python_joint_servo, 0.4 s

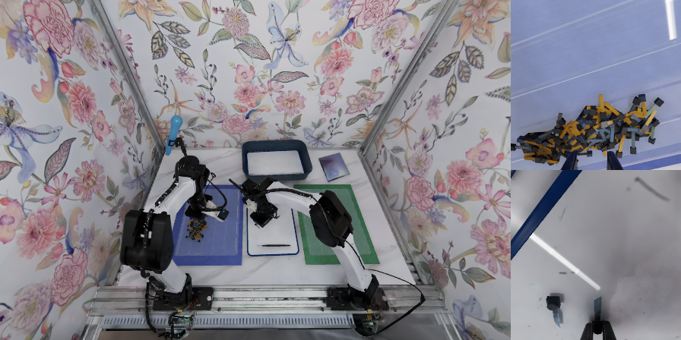R joints 49 130 104 -66 0 2, 285 17 21, -2 -3 -100, 72 -69 1, 6. L joints -9 94 68 -65 0 101, 278 266 91, 0 0 -100, -94 33 0, 21. Camera -138 65 873, 64 -1 -76, 0 -100 1
right.servo_j([0.852, 2.274, 1.819, -1.148, 0.004, 0.037])
right.gripper.move(0.006)
left.servo_j([-0.154, 1.633, 1.189, -1.136, 0.008, 1.767])
left.gripper.move(0.021)

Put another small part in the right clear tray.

right.servo_j([0.817, 2.191, 1.828, -1.225, 0.002, 0.077])
right.gripper.move(0.001)
